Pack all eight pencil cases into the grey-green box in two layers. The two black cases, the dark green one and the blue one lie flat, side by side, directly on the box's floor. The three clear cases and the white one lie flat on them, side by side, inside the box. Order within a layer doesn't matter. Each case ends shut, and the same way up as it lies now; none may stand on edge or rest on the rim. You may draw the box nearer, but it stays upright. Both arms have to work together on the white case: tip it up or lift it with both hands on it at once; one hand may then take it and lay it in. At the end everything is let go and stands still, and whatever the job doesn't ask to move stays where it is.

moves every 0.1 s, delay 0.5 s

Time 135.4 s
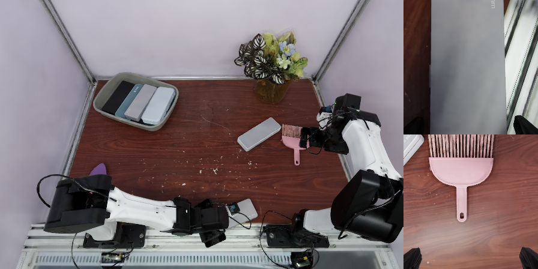C558 R601679348505597525598500482095 L512704289544589514535497407087

L500500500500500500479
L500500500500500500481
L500500500500500500481
L500500500500500500481
L499487501
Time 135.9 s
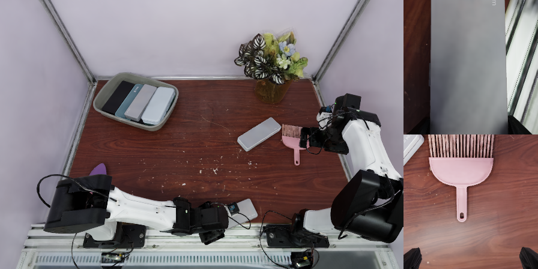C558 R601679348505597525598500482095 L511705289544589514535498407070

L499475501
L490469511500498500490
L484466522499496499490
L483470526499495498490
L479478528499495498490
L476485526498497499490
L474489525498497499490
L472490527498497499490
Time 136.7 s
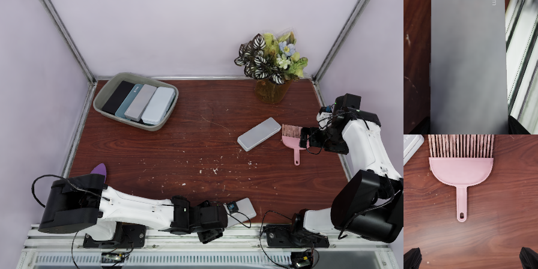C558 R601679348505597525598500482095 L509701290542589515536498407069

L473490526498498499490
L475490524498498498490
L475490524498498498490
L475490524498498498490
L477490523498499498490
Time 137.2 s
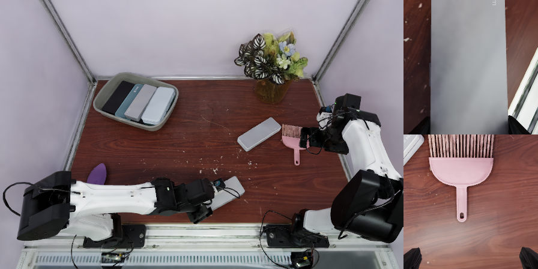C558 R601679348505597525598500482095 L501695303542589520546498411069

L477490524498499498490
L478489524498499497490
L480487524498499496490
L481484526499499495490
L483481528500500495490
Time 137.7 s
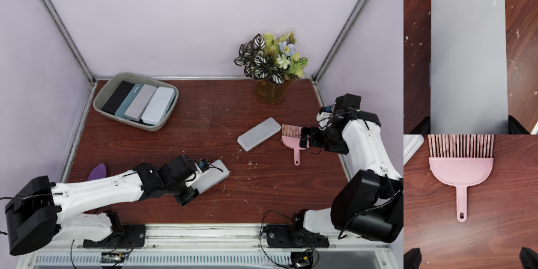C558 R601679348505597525598500482095 L490692316540589523554497416069

L486479529501500494490
L486480530501500495490
L484484530500500495490
L485485528499500496490
L484484530500499495490
